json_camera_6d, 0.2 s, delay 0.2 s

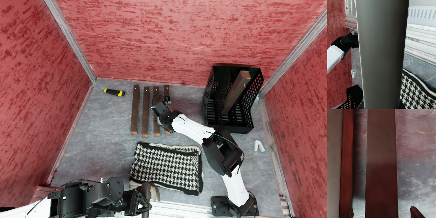R 20 42 903, 2 -8 100, 100 -3 -2, 55. L -61 336 543, 77 45 46, -63 42 65, 28. Camera 853, -1 -52 -85
{"right": {"position": [0.020, 0.042, 0.903], "rotation": [-0.028, -0.996, -0.080, 0.999, -0.027, -0.018], "gripper": 0.055}, "left": {"position": [-0.061, 0.336, 0.543], "rotation": [-0.100, 0.790, -0.605, -0.631, 0.420, 0.652], "gripper": 0.028}}

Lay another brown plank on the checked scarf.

{"right": {"position": [0.020, 0.056, 0.926], "rotation": [-0.022, -0.995, -0.095, 1.000, -0.021, -0.013], "gripper": 0.056}, "left": {"position": [-0.061, 0.336, 0.543], "rotation": [-0.100, 0.789, -0.606, -0.631, 0.420, 0.652], "gripper": 0.000}}
